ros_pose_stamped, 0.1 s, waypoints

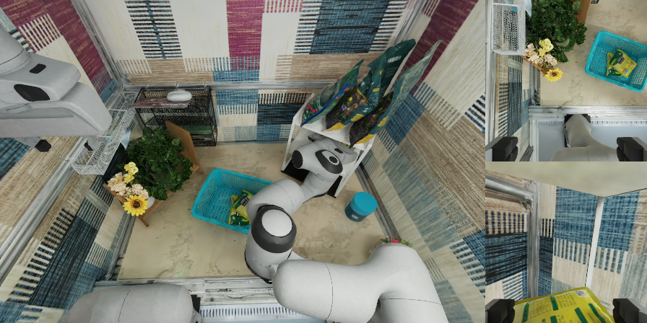R 595 -397 234, 48 -85 -20, -86 -50 9, 77. L 239 373 623, 0 0 -100, -1 -100 0, 78. Camera -32 55 889, 63 -1 -77, -3 -100 -2
right_pose: {position: {x: 0.5953, y: -0.3973, z: 0.2338}, orientation: {x: 0.687, y: -0.359, z: 0.529, w: 0.345}}
right_gripper: {position: 0.0766}
left_pose: {position: {x: 0.2390, y: 0.3728, z: 0.6235}, orientation: {x: -1.000, y: 0.005, z: -0.002, w: 0.002}}
left_gripper: {position: 0.0780}

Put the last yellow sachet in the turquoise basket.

right_pose: {position: {x: 0.6110, y: -0.4213, z: 0.2325}, orientation: {x: 0.703, y: -0.364, z: 0.511, w: 0.336}}
right_gripper: {position: 0.0777}
left_pose: {position: {x: 0.2386, y: 0.3726, z: 0.6234}, orientation: {x: -1.000, y: 0.010, z: 0.000, w: 0.006}}
